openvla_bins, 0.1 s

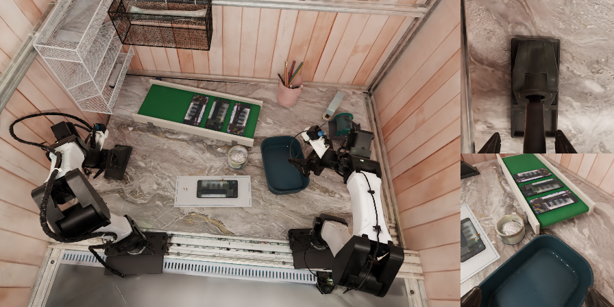R 225 -7 858, -68 -23 69, 62 -68 38, 92. L -447 25 952, 2 12 99, 99 10 -4, 48. Camera 942, 0 -46 -89

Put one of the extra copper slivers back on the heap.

128 128 128 128 128 128 254 128 128 128 128 128 128 130
